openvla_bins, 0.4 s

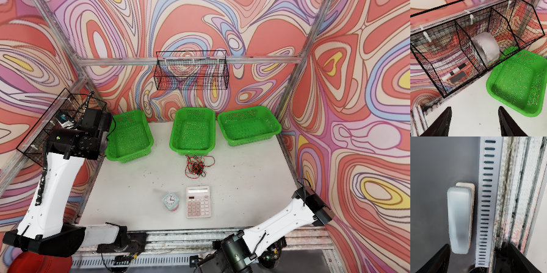R 56 459 624, -12 63 76, -7 -77 63, 67. L -443 20 622, -69 -1 72, 56 -63 53, 54. Camera 881, -1 -64 -77

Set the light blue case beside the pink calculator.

140 142 127 128 126 126 186 128 128 128 128 128 128 153
